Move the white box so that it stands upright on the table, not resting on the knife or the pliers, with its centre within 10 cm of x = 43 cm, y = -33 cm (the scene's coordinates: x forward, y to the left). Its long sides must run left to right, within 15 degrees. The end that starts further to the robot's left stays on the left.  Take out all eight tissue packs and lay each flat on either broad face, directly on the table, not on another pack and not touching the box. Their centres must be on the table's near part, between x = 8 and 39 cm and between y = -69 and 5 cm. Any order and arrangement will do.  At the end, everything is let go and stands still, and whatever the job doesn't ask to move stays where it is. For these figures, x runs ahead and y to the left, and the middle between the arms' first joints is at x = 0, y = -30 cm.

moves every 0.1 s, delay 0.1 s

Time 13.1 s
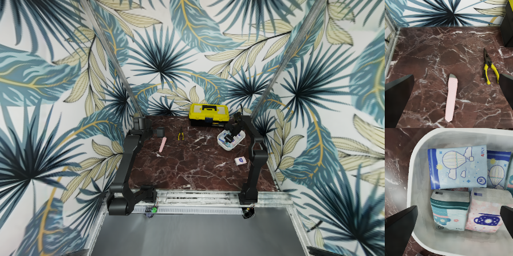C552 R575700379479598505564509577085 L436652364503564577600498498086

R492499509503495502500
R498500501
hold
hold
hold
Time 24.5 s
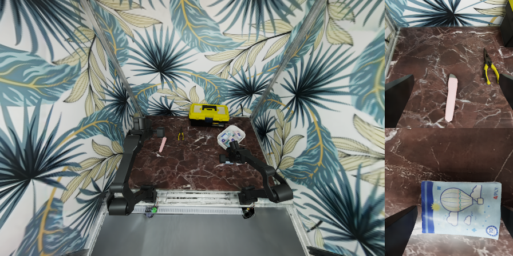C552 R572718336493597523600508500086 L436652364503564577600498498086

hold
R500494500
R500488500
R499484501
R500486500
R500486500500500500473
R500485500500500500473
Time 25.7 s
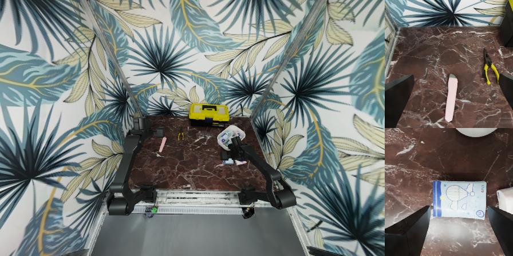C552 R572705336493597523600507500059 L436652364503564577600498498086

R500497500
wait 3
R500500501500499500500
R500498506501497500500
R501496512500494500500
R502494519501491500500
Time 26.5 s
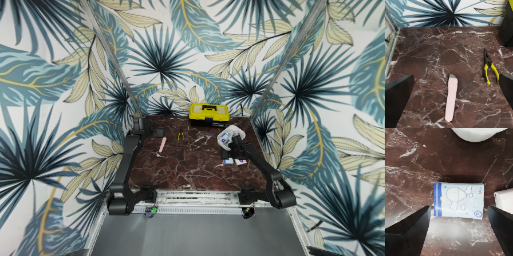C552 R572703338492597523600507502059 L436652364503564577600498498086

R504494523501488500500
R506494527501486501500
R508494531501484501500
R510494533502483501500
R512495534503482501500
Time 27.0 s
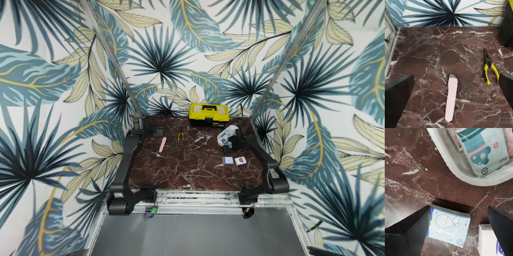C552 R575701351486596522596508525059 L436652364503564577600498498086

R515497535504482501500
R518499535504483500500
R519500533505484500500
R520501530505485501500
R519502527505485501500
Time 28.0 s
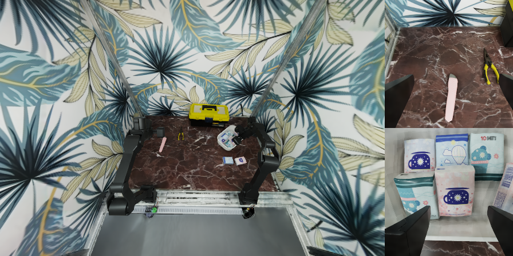C552 R592701377472593526574504567059 L436652364503564577600498498086

hold
hold
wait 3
R498506502501499500500
R496510504
R496514504502499501500
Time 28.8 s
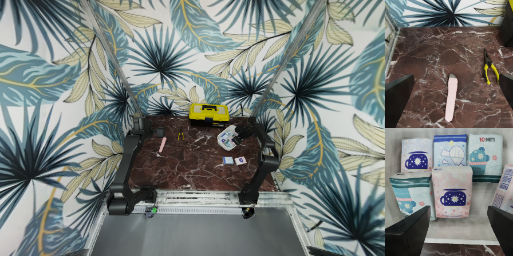C552 R592702378472592527573503568059 L436652364503564577600498498086

R497515504502499501500
R496513503
R496511503
R496512504
R496515504
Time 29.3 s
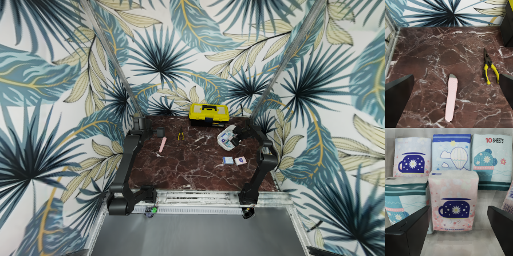C552 R590709380470591529572502569059 L436652364503564577600498498086

R496514503
R497509503
R498508502
R499505501500500500483
R500503499500500500483
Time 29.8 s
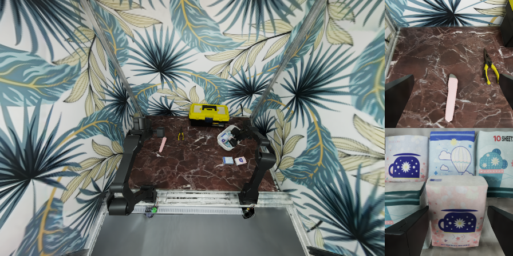C552 R588713382470591529572502569054 L436652364503564577600498498086

R501501499500500500494
hold
hold
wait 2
R501494500
R500489500
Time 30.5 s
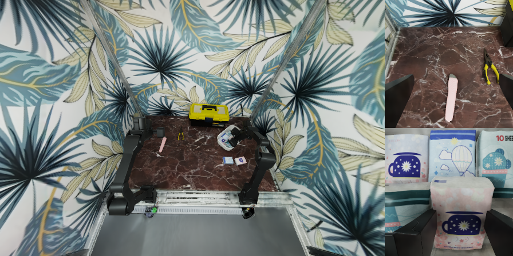C552 R588714382470591529572502569043 L436652364503564577600498498086

R500485500
R500484501
R500489501
R500489501
R499488500
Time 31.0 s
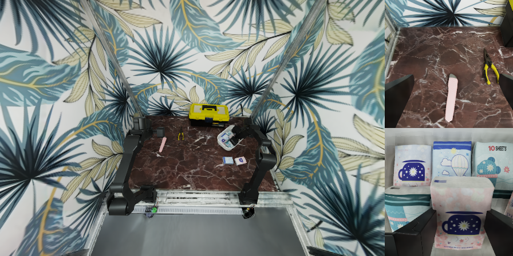C552 R588708382470591528572502569043 L436652364503564577600498498086

R500484500
R500484500
R500485501
R500485501
R500485500
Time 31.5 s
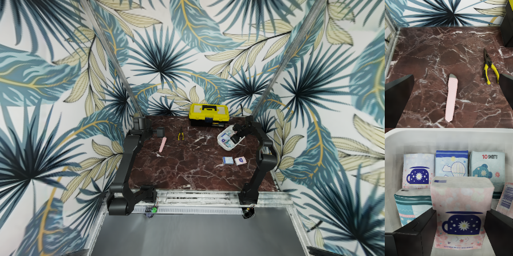C552 R588701382470591528572502569043 L436652364503564577600498498086

R500484500
R500484500
R501484501
R500484501
R500485500
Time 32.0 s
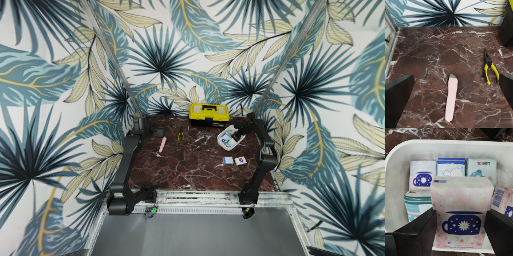C552 R588693382470591528572502569043 L436652364503564577600498498086

R499492500
R500496500
hold
hold
hold
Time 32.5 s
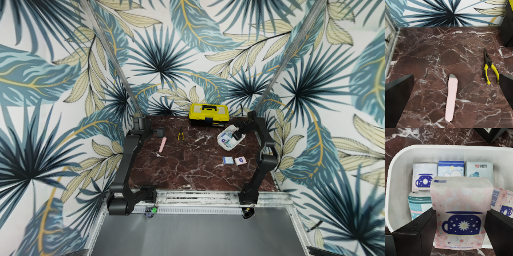C552 R588690382470591529572502569043 L436652364503564577600498498086

hold
R500501498499500500500
R502504489497503499500
R504508476493506498500
R507512464490510496500
R508515453488512495500
R509518444487513495500
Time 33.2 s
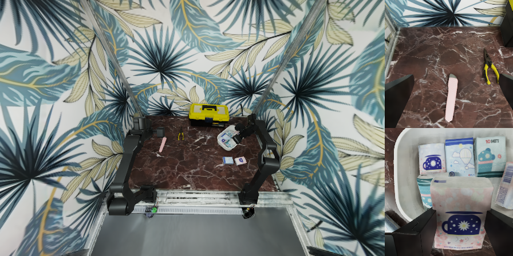C552 R590693371476595521579506562043 L436652364503564577600498498086

R510520438486514494500
R510521434485515493500
R509522431485515492500
R508522432487515492500
R507522435488513492500
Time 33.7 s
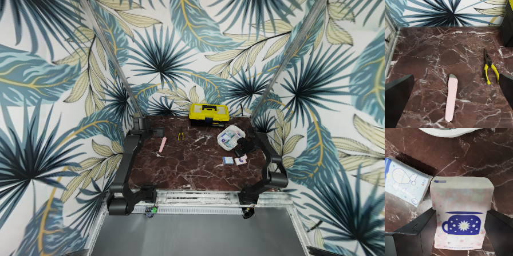C552 R594703339491600501592508539043 L436652364503564577600498498086

R506519442489511492500
R505516452491509493500
R504512463494507495500
R502508478496504497500
R501503492
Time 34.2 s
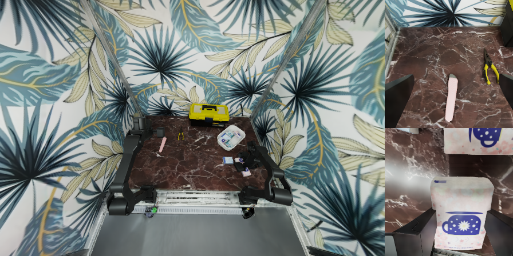C552 R596711315501599487597502522043 L436652364503564577600498498086

R500500498
hold
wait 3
R500506500
R500512500
R500514499
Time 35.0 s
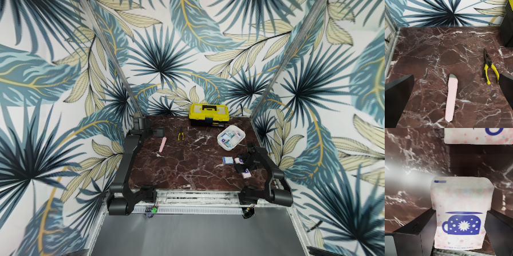C552 R596712313501599486598502522043 L436652364503564577600498498086

R500512501
R500510500
R500508500
R500507499
R500504500500500500523
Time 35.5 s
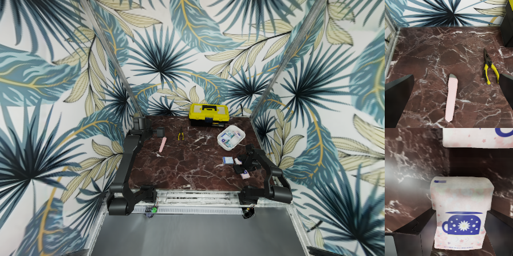C552 R596717313501599486598502522043 L436652364503564577600498498086

R500502500500500500523
R500501500500500500511
hold
hold
hold
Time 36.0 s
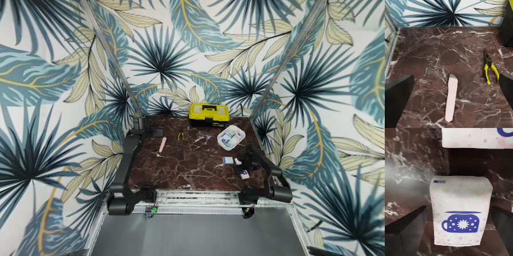C552 R596718313501599486598502522065 L436652364503564577600498498086

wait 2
R500494500
R500488500
R500484502
R500485500
R500485500
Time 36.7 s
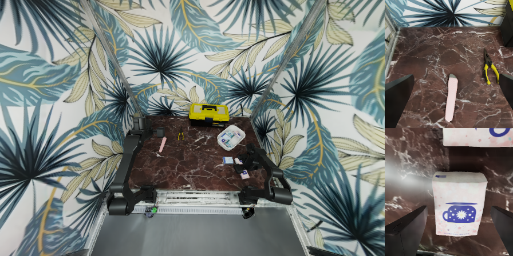C552 R596714313501599486598502522065 L436652364503564577600498498086

R500491499
R500496500
hold
hold
hold
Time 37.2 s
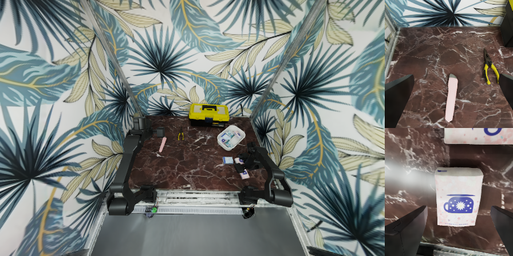C552 R596711313501599486598502522065 L436652364503564577600498498086

hold
R499498505501499501500
R497494518503496503500
R494490534505492506500
R490486550508488509500
R487483560510486510500
R484482566511483511500
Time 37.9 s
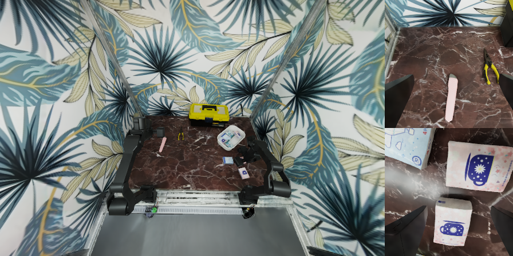C552 R594706329494600494594508533065 L436652364503564577600498498086

R482483568512482512500
R481484568513482511500
R481486561512483510500
R483489551511485508500
R486493538508488506500
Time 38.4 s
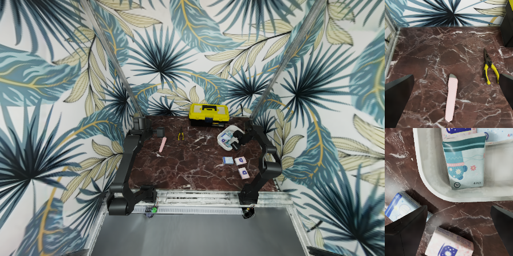C552 R585699361475596510578514561065 L436652364503564577600498498086

R491495523505492503500
R497498509502497501500
hold
hold
hold
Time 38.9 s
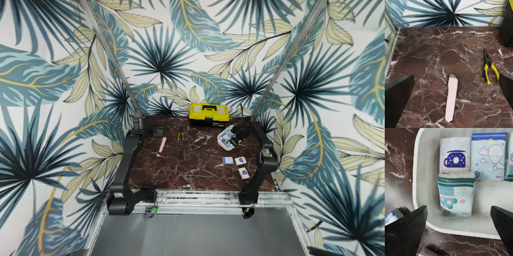C552 R583698370470594513571513569065 L436652364503564577600498498086

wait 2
R499506501501500501500
R497512502
R497515503502501501500
R497514503503501501500
R497515503
R497514503502500501500
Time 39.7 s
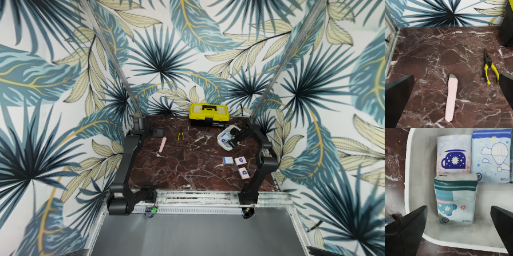C552 R582704370469594516571512569065 L436652364503564577600498498086

R498509501
R497509502
R497511503
R496514503
R495513503
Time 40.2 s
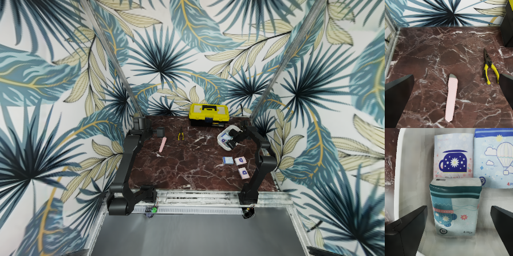C552 R580709372468593518571511569065 L436652364503564577600498498086

R496511502
R498507502
R499504501500500500477
R500502500500500500477
R500501500500500500489
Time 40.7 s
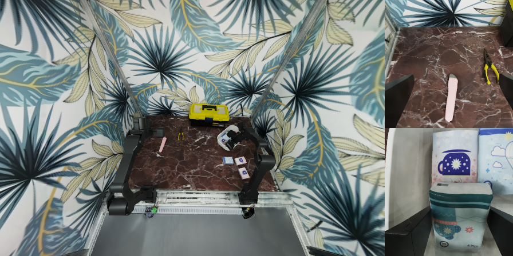C552 R579713372468593518571512569047 L436652364503564577600498498086

hold
hold
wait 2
R500494500
R500487500
R500484500
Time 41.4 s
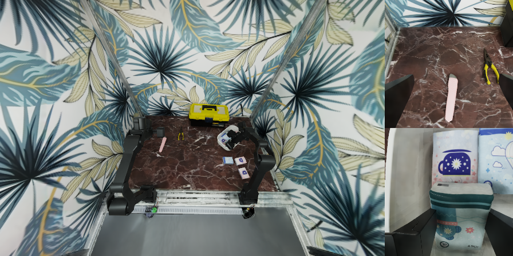C552 R579713372468593517571512569043 L436652364503564577600498498086

R500484501
R500490500
R500488501
R500486501
R500484501
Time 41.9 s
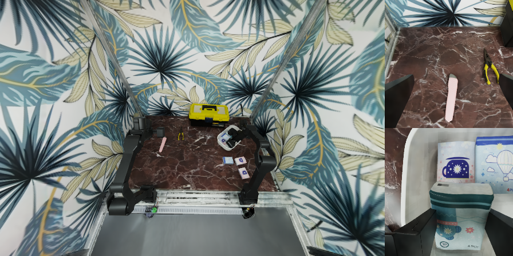C552 R579706372468593517571512569043 L436652364503564577600498498086

R500484500
R500484500
R500485500
R500485501
R500484501
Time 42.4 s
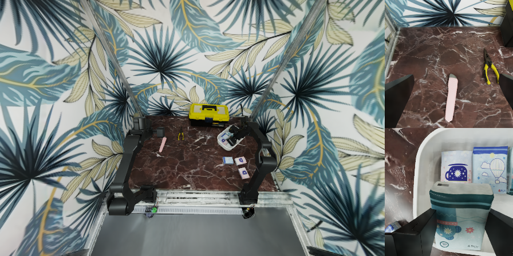C552 R579698372468593517571512569043 L436652364503564577600498498086

R501484500
R500484500
R499484501
R500485500
R500491500
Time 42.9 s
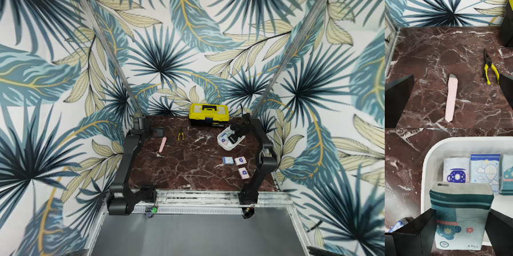C552 R579691373468593518571512569043 L436652364503564577600498498086

R500497500
hold
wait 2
R498502496499501500500
R495505487495504499500
R489512474491508498500
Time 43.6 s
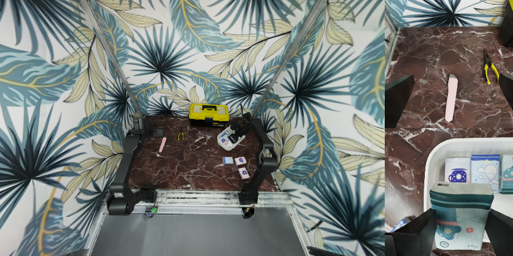C552 R578690371468593517572513568043 L436652364503564577600498498086

R484517461487511497500
R484522450484514495500
R485524442483515493500
R489525436484516491500
R494527434485516489500
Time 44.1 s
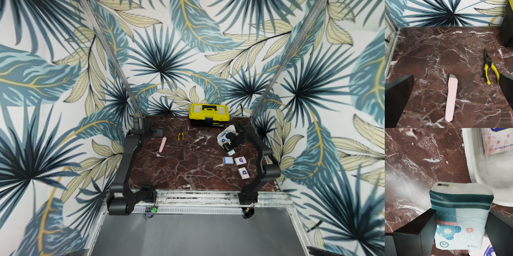C552 R571699348478598499586520547043 L436652364503564577600498498086

R498525436486516488500
R503523441488514488500
R505519449491512490500
R506515461494509491500
R504509478497505495500
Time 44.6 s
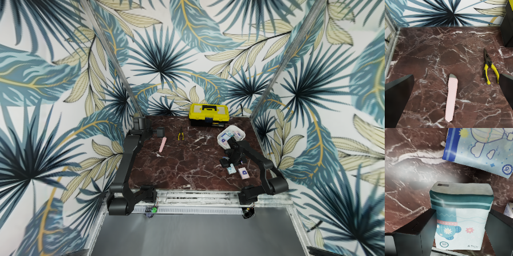C552 R571710319495598481597509521043 L436652364503564577600498498086

R503503492499502497500
hold
hold
hold
hold
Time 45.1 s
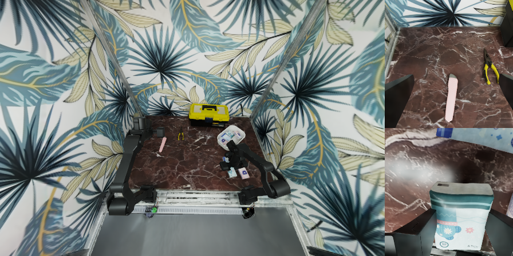C552 R571711315498598480598506518043 L436652364503564577600498498086

R500506500
R500512500
R500515500
R500513500
R500510499
R500507500
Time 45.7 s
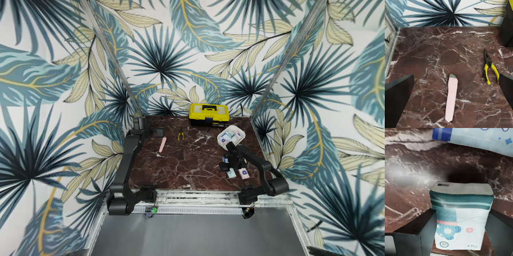C552 R571717315498598480598506518043 L436652364503564577600498498086

R500506501
R500504499500500500520
R500501500500500500520
R500500499500499500510
hold
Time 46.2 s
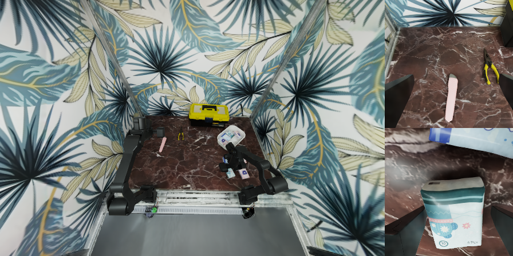C552 R571719315498598480598506518066 L436652364503564577600498498086

hold
hold
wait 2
R500495500
R500488500
R500485501
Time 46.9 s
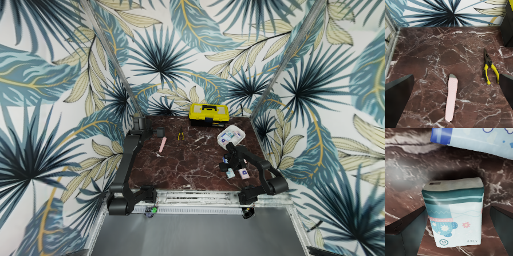C552 R571717315497598481598506518064 L436652364503564577600498498086

R500486500
R500486500500500500491
R500485500500500500491
R500489500
R500495500
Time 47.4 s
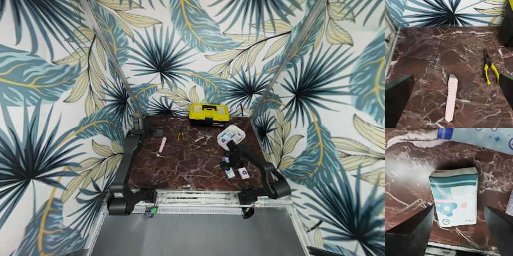C552 R571710315498598480598506518054 L436652364503564577600498498086

hold
hold
hold
R499499503
R499497509501499501500
R498493518502497502500
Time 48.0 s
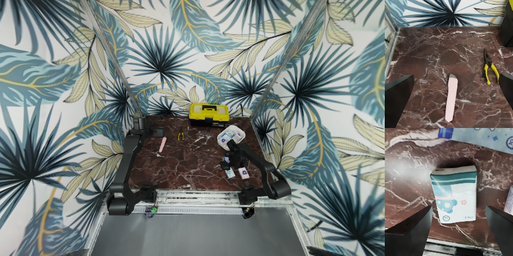C552 R571709316498598480598506518055 L436652364503564577600498498086

R497490527503495502500
R496489535504493502500
R497488541504492502500
R498487547505491502500
R499487551505490502500
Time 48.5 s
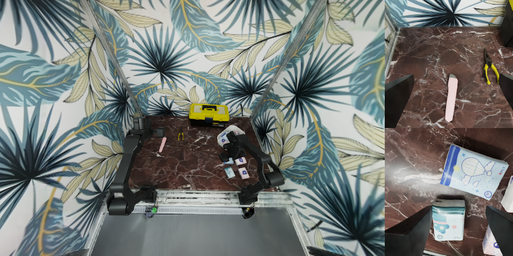C552 R570704333496599486595508529055 L436652364503564577600498498086

R500487553505490502500
R502489555506489502500
R504492554506489501500
R506494553506488500500
R507495551506489501500
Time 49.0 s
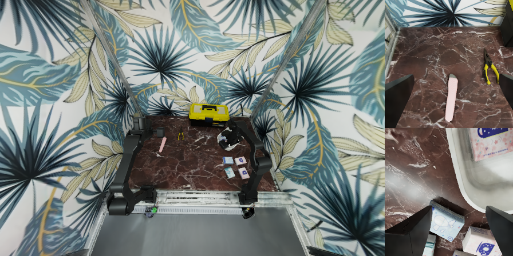C552 R571699359494600495588507547055 L436652364503564577600498498086

R509497549506490501500
R510499545506490500500
R510500539506490499500
R510502533505491499500
R510503528504493499500
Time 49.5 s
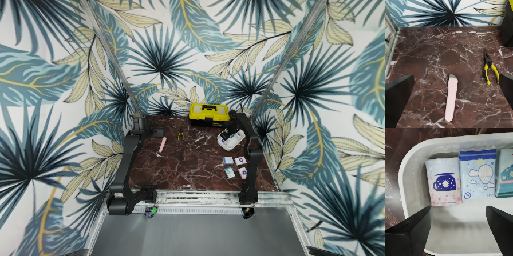C552 R576699382494600504578502562055 L436652364503564577600498498086

R508503522503494500500
R506502516502496500500
R503502508
R500501504
hold
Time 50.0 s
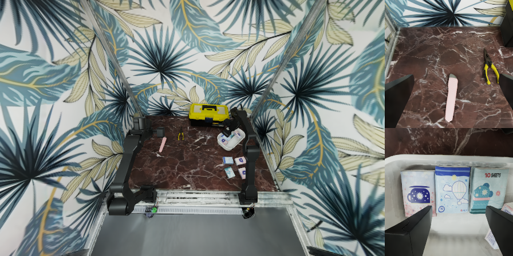C552 R579700390494600507573499568055 L436652364503564577600498498086

hold
hold
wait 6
R500506500
R500511500500500499500
R499516499498499499500
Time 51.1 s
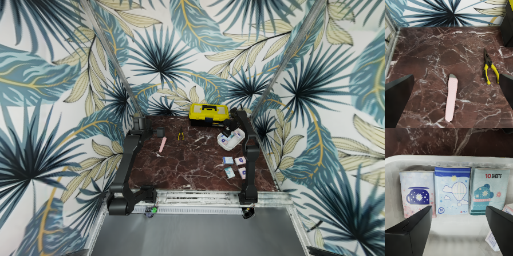C552 R579702390494600507573499568055 L436652364503564577600498498086

R500515500
R499515500498500500500
R499516500
R499516500498501499500
R500513500
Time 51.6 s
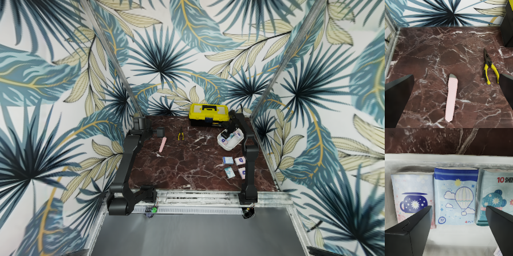C552 R579709390495600504573501568055 L436652364503564577600498498086

R499512500
R499513500
R500516500
R499515501
R499511500
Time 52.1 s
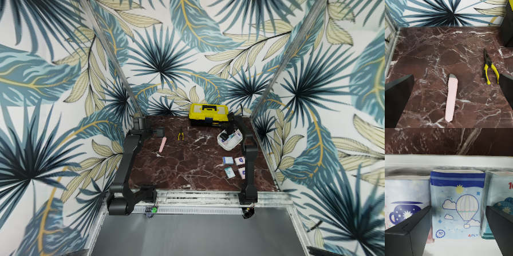C552 R578715390495600504574501568055 L436652364503564577600498498086

R500509500
R501504500500500500487
R501502499499500500487
hold
hold
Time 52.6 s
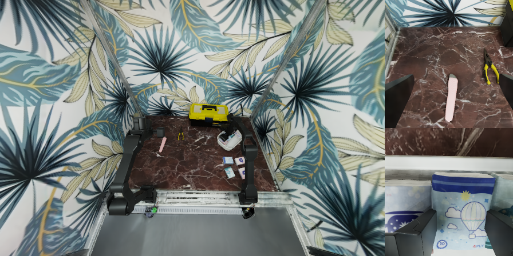C552 R578718390495600504574501568042 L436652364503564577600498498086

hold
hold
R500495500
R500488500
R499484500
R500484500
